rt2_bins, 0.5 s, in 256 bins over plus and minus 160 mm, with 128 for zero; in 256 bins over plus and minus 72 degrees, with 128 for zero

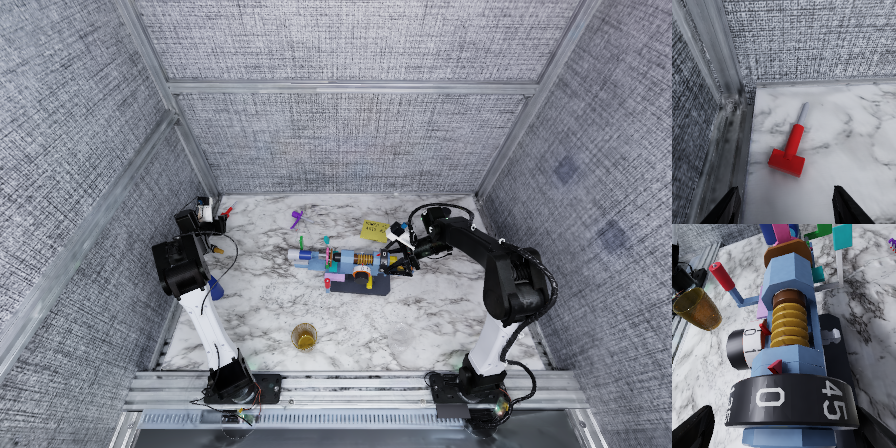R 325 -103 139, -8 87 -48, 96 -6 -27, 87. L 575 516 54, 92 -4 -40, -4 -100 0, 59. Camera -132 55 878, 63 0 -78, 0 -100 0

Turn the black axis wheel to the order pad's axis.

0 128 132 126 128 128 128 21 128 128 128 128 128 128 94
